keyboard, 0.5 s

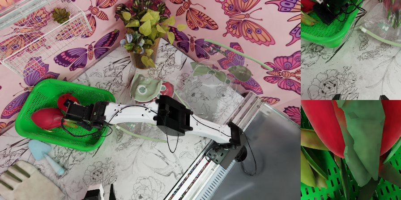R -289 728 226, -50 82 29, 48 -2 88, 37. L -131 556 -56, -13 56 82, 99 0 15, 36. Camera 749, 1 92 39, 100 -1 0

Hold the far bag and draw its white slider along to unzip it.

R> d17 r49 s4 z13
